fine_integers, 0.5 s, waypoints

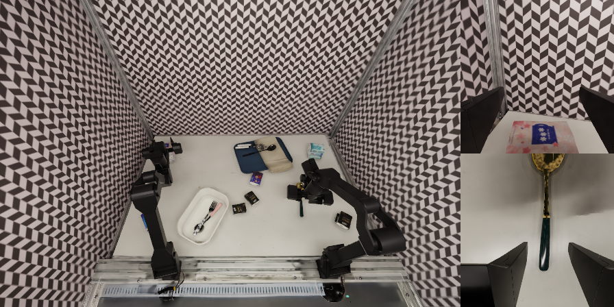R 265 -269 58, 8 -1 -100, -18 -98 0, 43. L 563 422 160, 98 21 7, 21 -98 0, 79. Camera -110 67 878, 63 0 -78, -1 -100 -1
26476,-26943,5801,31222,-2843,1292,4271,56333,42160,16004,-20351,-2129,-21720,7851

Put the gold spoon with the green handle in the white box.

26654,-26995,1690,31223,-2843,1299,3739,56344,42162,16031,-20354,-2115,-21719,7891
